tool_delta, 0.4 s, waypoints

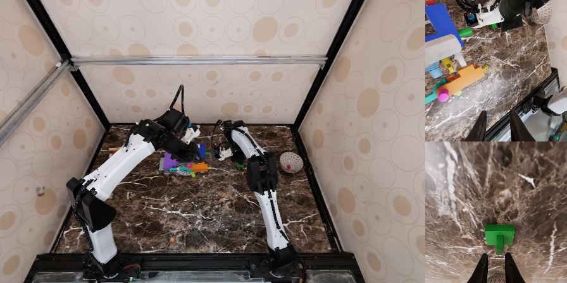R 149 844 565, 29 96 -2, 7 0 100, 21. L -54 633 429, 57 82 9, 79 -51 -34, 27. Camera 888, 1 77 64, 100 -1 0

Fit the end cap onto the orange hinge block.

R503504519500507499501 L500500500500500500501
